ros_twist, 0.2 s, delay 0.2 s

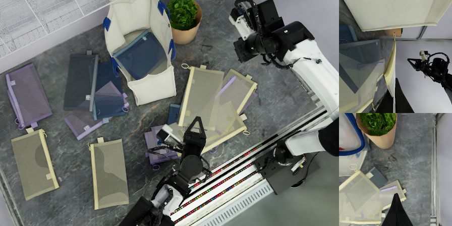R 362 -321 195, 45 0 -90, 0 -100 0, 0. L 234 -93 129, 71 -68 -17, 11 -12 99, 3. Camera 102 87 1010, 22 -13 -97, -51 -86 0

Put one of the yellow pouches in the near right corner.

right_twist: {linear: {x: 0.000, y: 0.000, z: 0.000}, angular: {x: 0.00, y: 0.00, z: 0.00}}
right_gripper: {position: 0.000}
left_twist: {linear: {x: -0.073, y: -0.237, z: -0.004}, angular: {x: 0.00, y: 0.03, z: -0.58}}
left_gripper: {position: 0.000}
